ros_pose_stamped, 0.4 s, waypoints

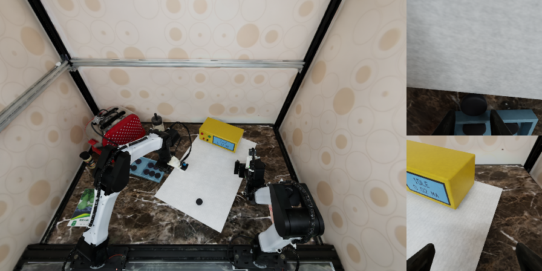R 389 -310 88, 90 -8 -42, -7 -100 4, 94. L 388 97 29, 0 1 -100, -94 34 0, 39. Camera -115 -70 845, 67 -2 -74, -1 -100 2
right_pose: {position: {x: 0.3886, y: -0.3102, z: 0.0884}, orientation: {x: 0.843, y: -0.021, z: 0.536, w: 0.036}}
right_gripper: {position: 0.0940}
left_pose: {position: {x: 0.3883, y: 0.0971, z: 0.0289}, orientation: {x: -0.576, y: 0.817, z: 0.003, w: 0.001}}
left_gripper: {position: 0.0386}

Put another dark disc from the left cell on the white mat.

right_pose: {position: {x: 0.3886, y: -0.3103, z: 0.0885}, orientation: {x: 0.843, y: -0.022, z: 0.536, w: 0.036}}
left_pose: {position: {x: 0.3859, y: 0.0956, z: 0.0242}, orientation: {x: -0.575, y: 0.818, z: 0.007, w: -0.008}}
left_gripper: {position: 0.0397}
